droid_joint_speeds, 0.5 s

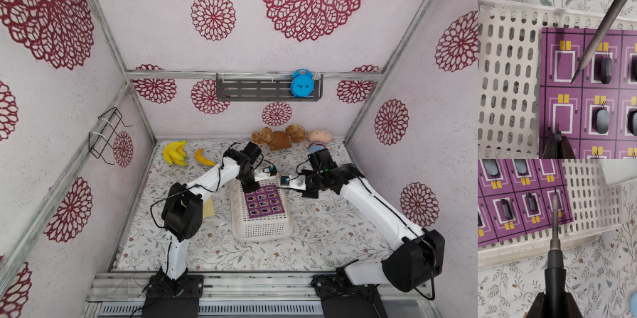R joints 20 82 72 -54 -11 -67, 312 -156 188, 38 32 -87, 92 -6 38, 15. L joints -36 115 102 -60 14 40, 341 5 135, 9 -37 -93, -98 -20 -1, 4. Camera -126 81 886, 64 -1 -77, -1 -100 1

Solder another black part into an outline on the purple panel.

[0.01, -0.01, -0.01, 0.01, 0.01, 0.01, 1.00, 0.00, 0.00, 0.00, 0.00, -0.01, -0.01, 0.99]
